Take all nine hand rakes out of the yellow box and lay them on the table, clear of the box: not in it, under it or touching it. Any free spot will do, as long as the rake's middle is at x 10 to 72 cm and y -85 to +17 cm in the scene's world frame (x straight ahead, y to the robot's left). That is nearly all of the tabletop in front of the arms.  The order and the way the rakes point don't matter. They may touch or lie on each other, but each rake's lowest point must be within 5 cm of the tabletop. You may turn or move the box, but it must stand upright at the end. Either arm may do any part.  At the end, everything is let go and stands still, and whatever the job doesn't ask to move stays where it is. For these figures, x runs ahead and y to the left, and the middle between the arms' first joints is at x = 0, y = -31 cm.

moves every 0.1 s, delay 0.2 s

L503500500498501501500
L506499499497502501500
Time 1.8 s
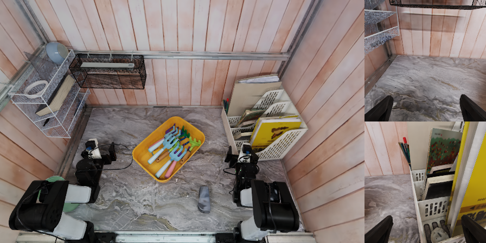C552 R567699366516516597599499484089 L401696370495512599600497506089

L514498498493505503495
L521495498490508504495
L529496498484511506492
L534501497479513507495
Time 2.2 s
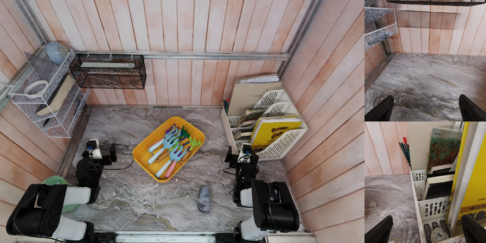C552 R567699366516516597599499484089 L403696369497516599600498503086

L540510494473516509491
L543519490468518511493
L547525487464520512489
L550526483462522513492
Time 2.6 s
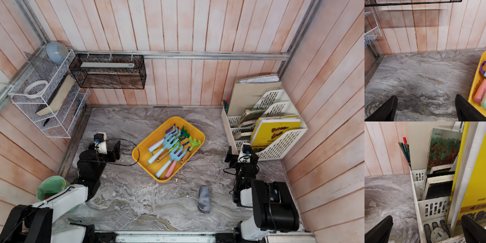C552 R567699366516516597599499484089 L414690370508528596599504490075

L554527480459524514488
L557532477456525516491
L556537473455525516487
L553538469455525516492
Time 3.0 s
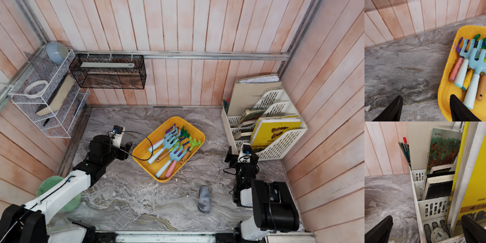C552 R567699366516516597599499484089 L432690370523556580594510466060

L541535468461521514491
L532529469466518512495
L518522471474513510500
L511515476480510507500
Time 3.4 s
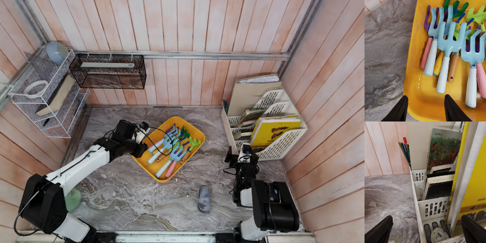C552 R567699366516516597599499484089 L451698367528583548581507442047

L504510481487506505500
L501506485491504503500
L501504488494502502500
L501503492495502501500
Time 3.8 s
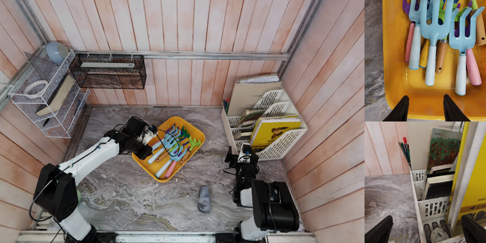C552 R567699366516516597599499484089 L455702363525591532576502435045

L502502494496502500500
L502501494496502500500
L502501495497501500500
L501501496
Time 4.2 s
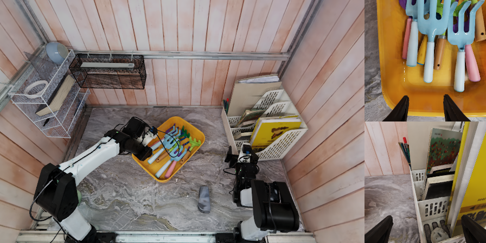C552 R567699366516516597599499484089 L455703362524592530575502434045

L501502498
hold
hold
hold
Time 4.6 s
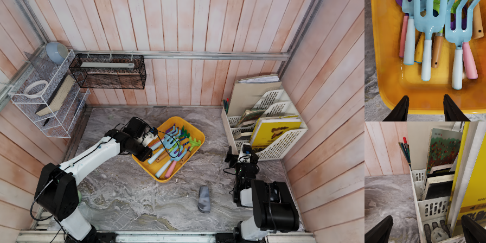C552 R567699366516516597599499484089 L455703361524593527575500433045

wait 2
L501507502499501501500
L501516502498502502500
L502534504496504504500
L503547505494506506500
L503550505495505505500
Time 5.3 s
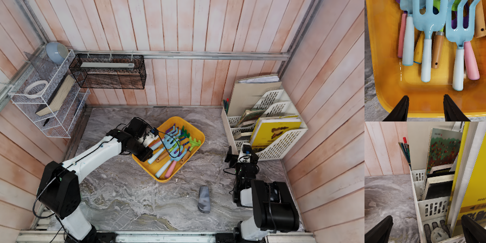C552 R567699366516516597599499484089 L455705361524594526574500433045

L502546504497504504500
L502536504501503502500
L500532502
L499528500
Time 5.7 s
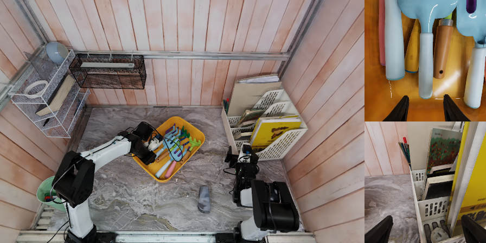C552 R567699366516516597599499484089 L456720362519596518571499430045

L498524500
L498517500501500501492
L497512499501500501492
L496509497
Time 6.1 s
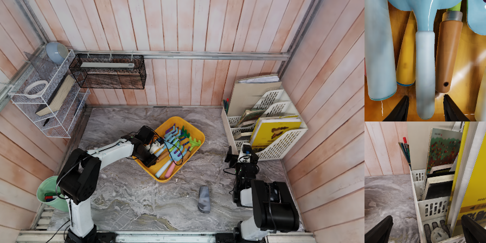C552 R567699366516516597599499484089 L457727363520596519570499429045

L495509496
L495508496
L495508496
L496507496
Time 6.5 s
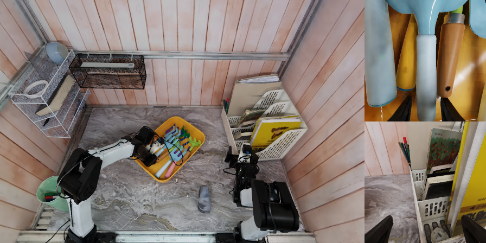C552 R567699366516516597599499484089 L457728364521596520570500429038

L497505498
L498502499
L498502499
L498502498
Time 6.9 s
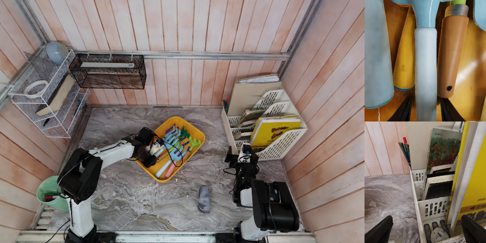C552 R567699366516516597599499484089 L457729363520596520570500429038

L498502498
L499502498
L499502498
L499502498
L499502498
L499502498
L499502498
L499502498499500500462
L499502498499500500462
L498502498499500501477
L498502498498500501477
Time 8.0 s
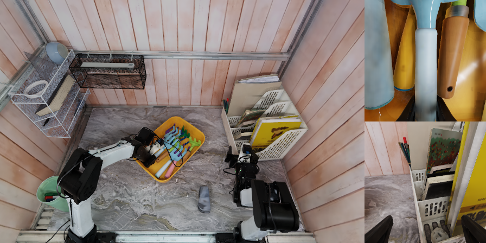C552 R567699366516516597599499484089 L457729363520596520570501429024

L498502498498500501477
L499492498
L498483498
L497464498
L497445499
L493424504
L492407510503500498490
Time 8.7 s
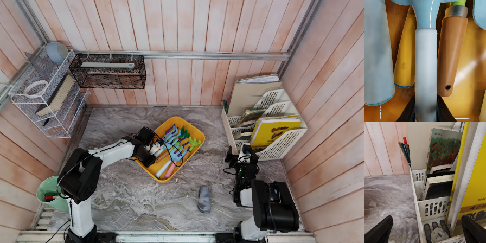C552 R567699366516516597599499484089 L456728362518597518570500429024

L482409518505500497490
L472420521506500496490
L470444515504500497490
L475461508502501497490
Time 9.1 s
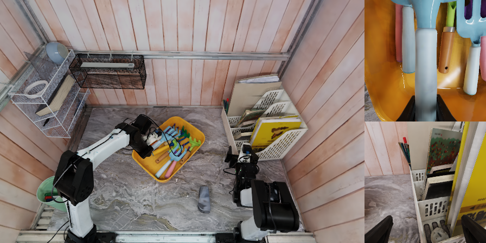C552 R567699366516516597599499484089 L453709366516597516570500429024

L491469504503502496490
L502472504505503495490
L508473506506503495490
L508473508507502495490
